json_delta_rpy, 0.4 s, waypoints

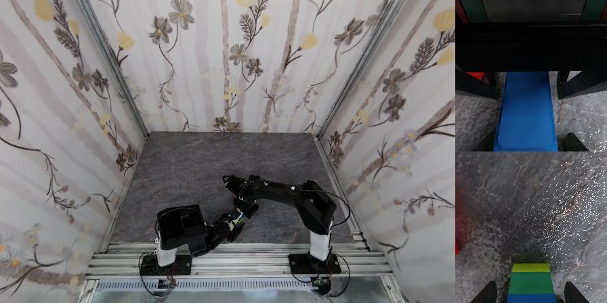R 217 -29 28, -1 0 -100, -72 -70 1, 56. L 180 4 12, 62 -64 -45, -72 -69 -2, 59. Camera -125 67 899, 63 -2 -77, -1 -100 1

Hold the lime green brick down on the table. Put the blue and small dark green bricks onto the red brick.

{"right": {"position": {"x": 0.3, "y": 0.2, "z": 0.2}, "grip": 0.58}, "left": {"grip": 0.21}}
